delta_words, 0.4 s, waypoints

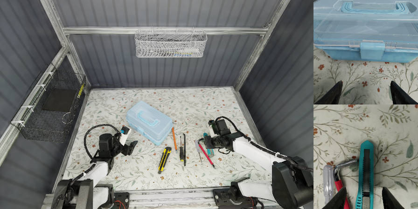R 314 833 400, -5 91 40, 99 0 11, 51. L -143 803 404, 50 47 73, 83 -1 -56, 73. Camera 879, 0 77 63, 100 -1 0

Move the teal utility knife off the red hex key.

R right 0 tipaway 0 close 1 L right 7 up 6 tipaway 1 cw 2 tipright 1 close 1
